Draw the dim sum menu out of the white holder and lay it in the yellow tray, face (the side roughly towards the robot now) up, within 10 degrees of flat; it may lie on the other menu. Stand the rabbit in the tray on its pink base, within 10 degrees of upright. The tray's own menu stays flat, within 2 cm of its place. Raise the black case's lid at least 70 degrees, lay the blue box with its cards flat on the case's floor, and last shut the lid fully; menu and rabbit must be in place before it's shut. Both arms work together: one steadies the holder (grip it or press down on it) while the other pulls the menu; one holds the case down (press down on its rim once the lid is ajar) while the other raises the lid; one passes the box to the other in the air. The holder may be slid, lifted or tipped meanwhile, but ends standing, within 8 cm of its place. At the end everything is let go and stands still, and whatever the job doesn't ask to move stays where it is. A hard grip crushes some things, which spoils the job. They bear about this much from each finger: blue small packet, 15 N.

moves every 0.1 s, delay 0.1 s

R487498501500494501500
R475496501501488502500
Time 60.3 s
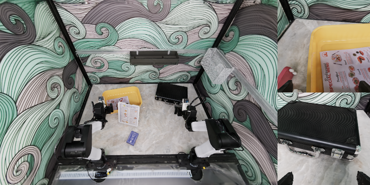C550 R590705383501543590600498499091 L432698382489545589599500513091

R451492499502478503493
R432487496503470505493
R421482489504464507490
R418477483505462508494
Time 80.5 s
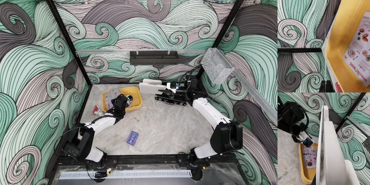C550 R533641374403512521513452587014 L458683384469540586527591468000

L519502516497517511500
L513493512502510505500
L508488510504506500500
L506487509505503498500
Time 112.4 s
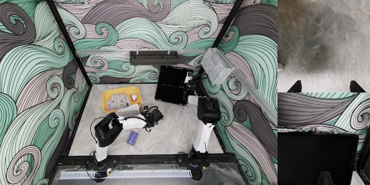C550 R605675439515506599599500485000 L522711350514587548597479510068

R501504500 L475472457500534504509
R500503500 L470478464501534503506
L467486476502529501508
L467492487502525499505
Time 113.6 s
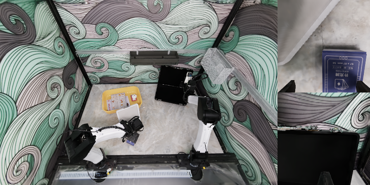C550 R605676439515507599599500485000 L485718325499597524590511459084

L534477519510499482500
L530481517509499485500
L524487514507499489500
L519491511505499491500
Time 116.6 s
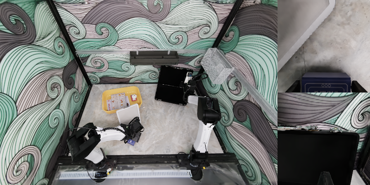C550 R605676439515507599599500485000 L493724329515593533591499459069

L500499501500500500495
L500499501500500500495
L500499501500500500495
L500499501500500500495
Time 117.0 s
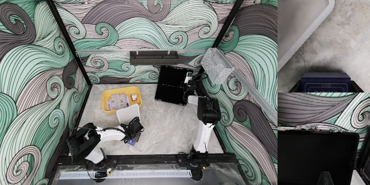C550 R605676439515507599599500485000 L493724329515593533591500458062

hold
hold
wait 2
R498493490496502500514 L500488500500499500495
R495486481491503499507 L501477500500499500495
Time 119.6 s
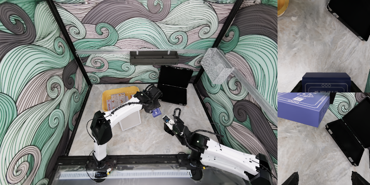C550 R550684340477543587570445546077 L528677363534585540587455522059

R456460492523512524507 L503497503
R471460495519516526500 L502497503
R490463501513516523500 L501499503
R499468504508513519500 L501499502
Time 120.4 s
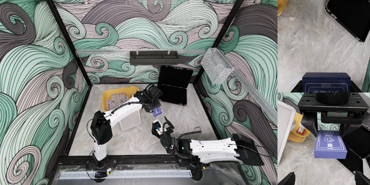C550 R534675336479516597584452526085 L529676363535584541585453523059

R499492502500502503500
R499495501
hold
R502505500
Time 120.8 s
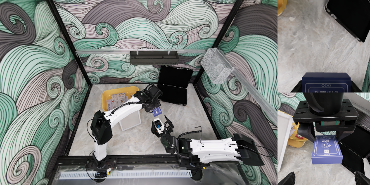C550 R533672336480514597587457524085 L529676364535584541585453523059

R501505500500499497500
R501504500
R501504500
R501504500
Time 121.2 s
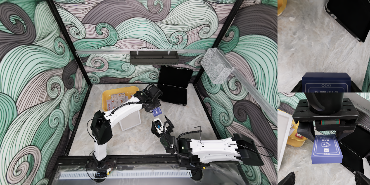C550 R533672336480514597586456524085 L529676364535584541585453523059

R501504500
R500502500
hold
hold
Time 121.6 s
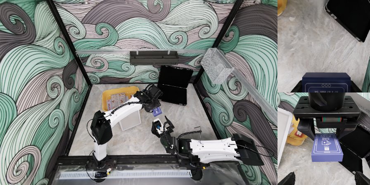C550 R534673336480514597586454524085 L529676364535584541585453523059

hold
hold
hold
hold
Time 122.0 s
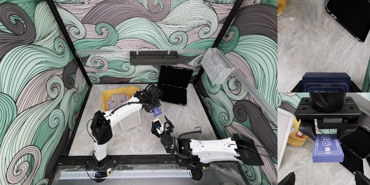C550 R533673336480514597585454525085 L529676364535584541585453523059

hold
R500500509499501500500
R499500518
R499500527498501500500
R495499530498500499500
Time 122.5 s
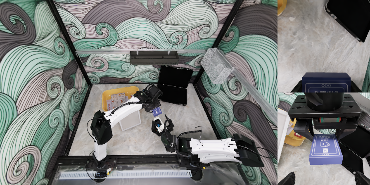C550 R535674341482516597586454523085 L529676364535584541585453523059

R491498527498498500495
R487495524499497501495
R486492521500497503495
R487491519501497503495
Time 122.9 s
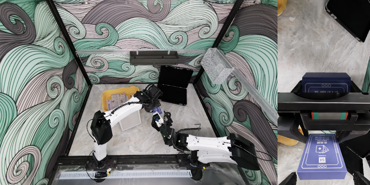C550 R535676348483519597585453524081 L529676364535584541585453523059

R489491513502498503495
R490490507502498503495
R492490504502499503495
R493490503501499503495
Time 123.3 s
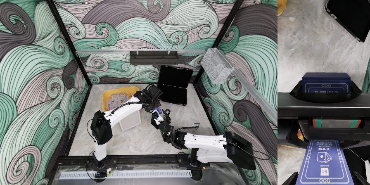C550 R533677351482519596585453525074 L529676364535584541585453523059

R494491503501500503495
R495491503501500502495
R496493503501500502495
R498497502500500501495
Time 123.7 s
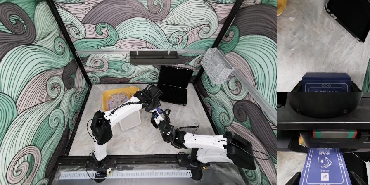C550 R532675351481518596585455525067 L529676364535584541585453523059

R499499501500500500495
R500500501500500500495
hold
hold
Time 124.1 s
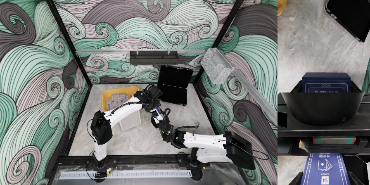C550 R531674351480518596586455526060 L529676364535584541585453523059

hold
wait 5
R501501500500501500495 L500501500500500500520
R501500500500501500495 L500501500500500500520
R501500500500500500495 L500501500500500500512
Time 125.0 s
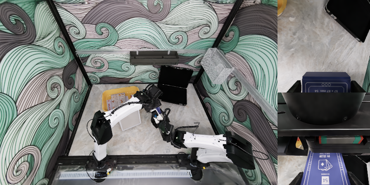C550 R531674352480518596585455526059 L529675364535584541585453523073

R501498499500500501508
L494492500
L490484500
L483471500
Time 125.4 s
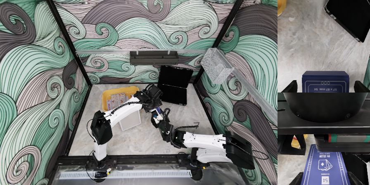C550 R531675352481518596585455526059 L529675364535584541585453523079

L475462500
R509507503498502499500 L473464498
R518517506496504498500 L474468495499502503500
R535534513491509496500 L480480491499502503500
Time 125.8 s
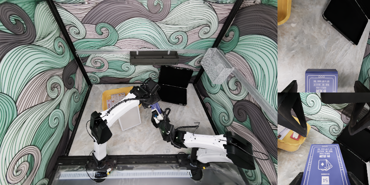C550 R533674352482518597586455525059 L525665366536583543584451524079

R548548516486512494500 L486488491499503503500
R558553522481515496500 L489496491498502503500
R561552525478518500500 L491496493
R557542535477520507500 L492495495
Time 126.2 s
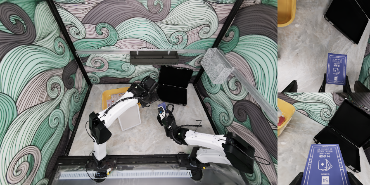C550 R549685360499530595588455515059 L522662365535584541585453524079

R550533543476521512500 L493495496
R536514557480520518500 L494495497
R526501564484518521500 L496494498
R518498567488515521500 L497495498
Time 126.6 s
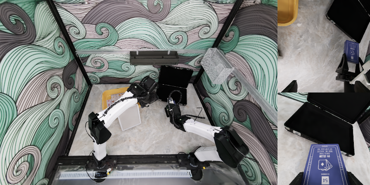C550 R569691381520551584595469496059 L521662364534585540586454524079

R516500567490513519500 L499497499
R514506566491510517500
R513508568493508516500
R511514569494507514500
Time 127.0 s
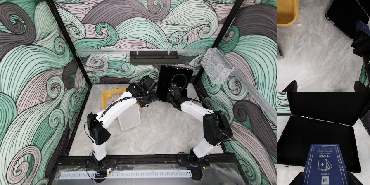C550 R574687402522559578597485483059 L521661364535585541586454523079

R510518570495506513500
R506529569496504511500
R504538566496502509500
R501550546496500507500
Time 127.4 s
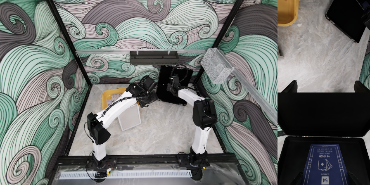C550 R578692430521562575597498475059 L521661364535585541586454523079

R498558528496499504500
R497555511497499503500
R496546509
R497536504
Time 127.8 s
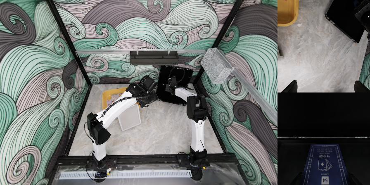C550 R579706436519567572597499475059 L521661364535585541586454523079

R497532500
R496531496
R495530494
R495531493
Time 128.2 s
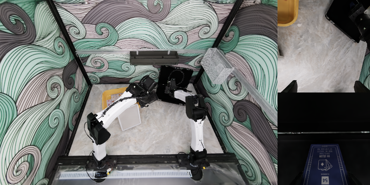C550 R579713435518566573597501475059 L521661364535585541586454523079

R496532493
R496534493
R495538491497499499500
R495537491495499499500
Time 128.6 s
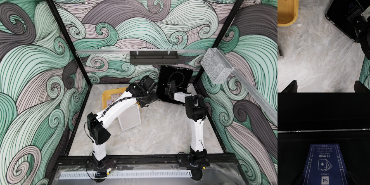C550 R579714435518562576597503474059 L521661364535585541586454523079

R495537490494499499500
R496537490492499499521
R496536489492499499521
R496534489492498499512
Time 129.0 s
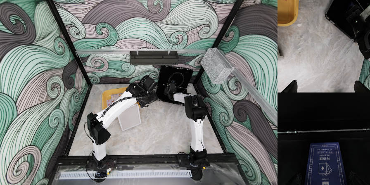C550 R579716435519561577596504474073 L521661364535585541586454523079

R496529490493498499500
R494512486494498499500
R494493485496499499500
R494468484500500502500
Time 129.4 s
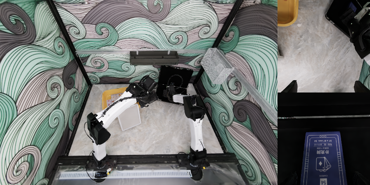C550 R578723432519566573597501474080 L521661364535584541586454523079

R495445485504501504500
R499432494511505514500
R501428504518508523500
R505439512522510530500
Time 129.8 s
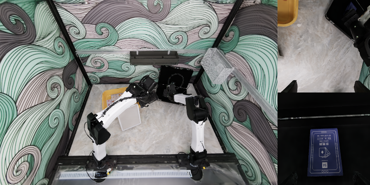C550 R576713428516565574596508473080 L521661364535584541586454523079

R509449516523511534500
R513450521525511536495
R513442523529511536495
R511432525532509536495
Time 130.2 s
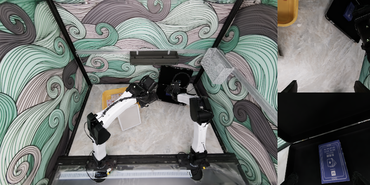C550 R579704432506554584583544465075 L521661364535584541586454523079

R511426525534508536500
R513421524535508536500
R515420522536508536500
R515423519535507536495
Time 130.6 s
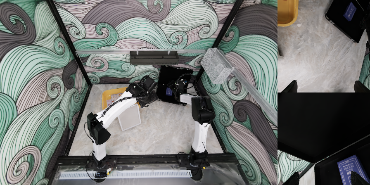C550 R581693438501536593562573471073 L521661364535584541586454523079

R515426518535506536495
R515432516533506536500
R516438516532505536500
R514447514528505531500
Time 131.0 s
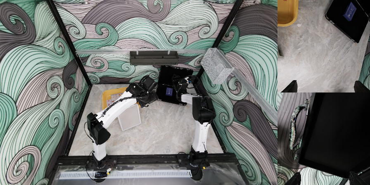C550 R584678443501509600530595491069 L521661364535584541586454523079

R514452511525505526500
R513461506518504517500
R512469503513503510500
R510475501510503505500
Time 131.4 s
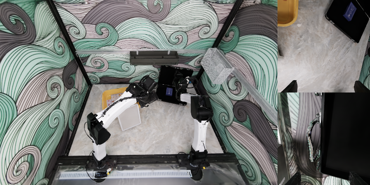C550 R585671446504493600505600507069 L521661364535584541586454523079

R510478501508503502500
R510480501507503501500
R509482502506503500500
R508485501505502500500
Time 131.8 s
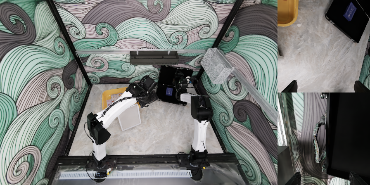C550 R586668447505489599503599511069 L521661364535584541586454523079

R506491501503502500500
R503497500
hold
hold
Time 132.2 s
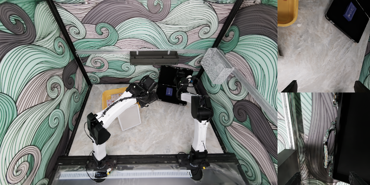C550 R588665447507486599502599514069 L521661364535584541586454523079

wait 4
R500500508
R500499515
R501499522
R502503525497499499500
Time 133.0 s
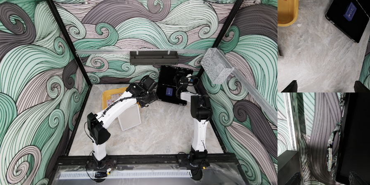C550 R588663450507483598502599517069 L521661364535584541586454523079

R503507522496499499495
R503509519495499499495
R502511515495499499500
R501510513495499499500
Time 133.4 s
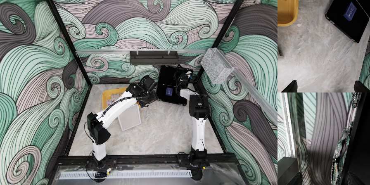C550 R589661457508482598502598518064 L521661364535584541586454523079

R500510508495499499500
R500511505495499499500
R500510502496499499460
R500509502496499499460
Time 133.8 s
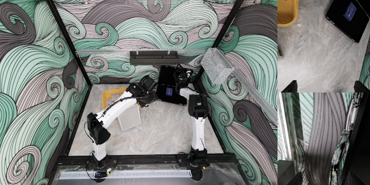C550 R589661459508484598502599516055 L521661364535584541586454523079

R500508502497499499460
R500507502497499499475
R500503501499499499487
R499502500499499500490
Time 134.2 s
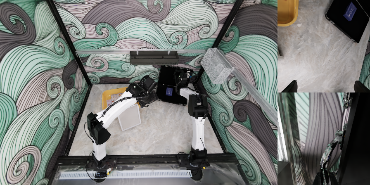C550 R589663459508486599503599514011 L521661364535584541586454523079

R499502500499499500490
R499502500499499500490
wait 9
R496500488497500500490
R493498475496500501490
R488499459493500502490
